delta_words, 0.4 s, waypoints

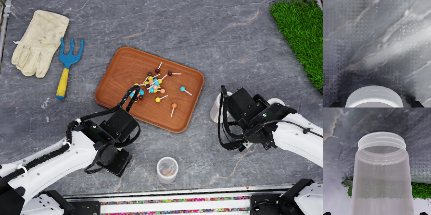R 315 786 278, 52 71 47, -68 1 73, 82. L -135 850 157, 1 100 1, 88 0 -47, 65. Camera 864, 1 94 35, 100 -1 0

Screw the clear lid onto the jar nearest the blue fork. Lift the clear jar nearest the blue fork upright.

R left 2 down 3 away 6 tipleft 1 close 40 L close 46
